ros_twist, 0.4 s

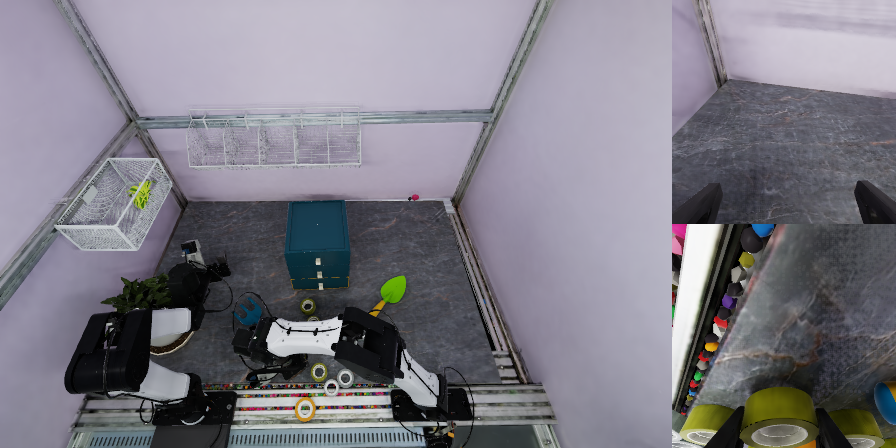R 112 48 21, 10 -18 -98, 86 51 -1, 48. L 398 338 129, 96 10 -27, 12 -99 7, 92. Camera -115 -65 899, 64 0 -77, -1 -100 -1

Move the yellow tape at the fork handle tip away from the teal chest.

right_twist: {linear: {x: 0.000, y: 0.000, z: 0.000}, angular: {x: 0.01, y: 0.01, z: 0.00}}
right_gripper: {position: 0.061}
left_twist: {linear: {x: 0.000, y: 0.000, z: 0.000}, angular: {x: 0.00, y: 0.00, z: 0.00}}
left_gripper: {position: 0.092}
